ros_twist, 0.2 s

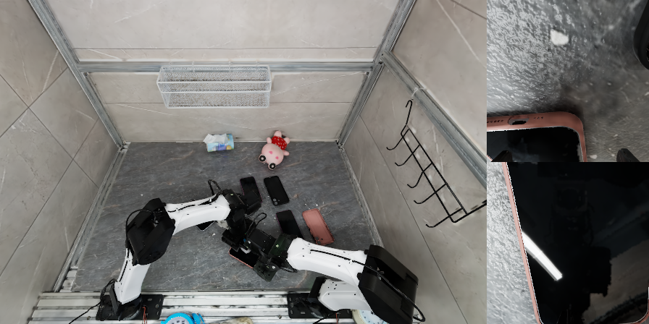R 116 -135 24, 10 13 -99, 79 -61 0, 0. L 207 -55 30, -16 -16 -97, 79 -61 -3, 72. Camera -117 -57 888, 64 -1 -77, -1 -100 0

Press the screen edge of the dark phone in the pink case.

right_twist: {linear: {x: -0.005, y: -0.015, z: 0.000}, angular: {x: -0.06, y: 0.00, z: -0.01}}
right_gripper: {position: 0.000}
left_twist: {linear: {x: 0.000, y: 0.000, z: 0.000}, angular: {x: 0.00, y: 0.00, z: 0.00}}
left_gripper: {position: 0.071}
